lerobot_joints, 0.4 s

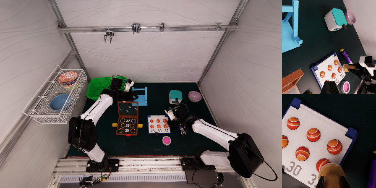R joints 30 72 39 -26 0 0, 260 -157 87, 44 25 -87, 49 -87 0, 23. L joints -16 94 80 -34 39 -14, 380 86 242, 32 -75 -57, -43 -65 62, 0. Camera -129 57 874, 65 0 -76, -1 -100 -1
{"right_j1.pos": 30.0, "right_j2.pos": 72.3, "right_j3.pos": 38.6, "right_j4.pos": -25.8, "right_j5.pos": 0.1, "right_j6.pos": 0.3, "right_grip.pos": 24, "left_j1.pos": -16.1, "left_j2.pos": 94.0, "left_j3.pos": 79.7, "left_j4.pos": -33.9, "left_j5.pos": 39.4, "left_j6.pos": -14.0, "left_grip.pos": 0}

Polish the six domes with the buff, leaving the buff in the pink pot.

{"right_j1.pos": 30.4, "right_j2.pos": 73.9, "right_j3.pos": 35.6, "right_j4.pos": -21.7, "right_j5.pos": 0.0, "right_j6.pos": 0.1, "right_grip.pos": 0, "left_j1.pos": -16.1, "left_j2.pos": 94.0, "left_j3.pos": 79.7, "left_j4.pos": -33.9, "left_j5.pos": 39.4, "left_j6.pos": -14.0, "left_grip.pos": 0}
